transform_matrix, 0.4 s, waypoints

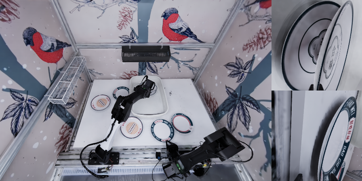R 80 -137 24, 81 13 -57, 56 12 82, 34. L 530 -24 73, 65 -18 -73, 70 -21 68, 4. Camera -132 99 868, 65 -2 -76, -2 -100 0
right matrix: -0.180 0.562 0.807 0.080 0.983 0.123 0.133 -0.137 -0.025 0.818 -0.575 0.024; gripper: 0.034
left matrix: 0.280 0.704 0.653 0.530 0.960 -0.210 -0.185 -0.024 0.007 0.678 -0.735 0.073; gripper: 0.004

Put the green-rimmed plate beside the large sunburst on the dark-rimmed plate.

right matrix: -0.178 0.565 0.805 0.102 0.984 0.110 0.140 -0.132 -0.009 0.817 -0.576 0.024
left matrix: 0.264 0.709 0.654 0.529 0.965 -0.196 -0.177 -0.024 0.003 0.678 -0.735 0.071; gripper: 0.037
